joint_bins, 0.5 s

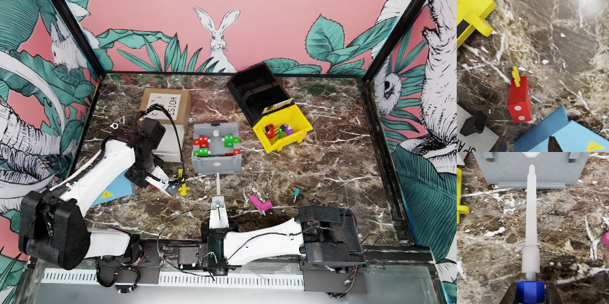R joints 94 109 68 -48 50 88, 107 38 72, 76 6 -65, 7 -100 0, 21. L joints -16 79 55 -65 -9 105, 217 267 95, 3 14 -99, -85 52 4, 34. Camera -97 6 875, 47 1 -88, 2 -100 0

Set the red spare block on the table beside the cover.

128 128 128 128 128 128 0 158 133 132 125 153 129 101
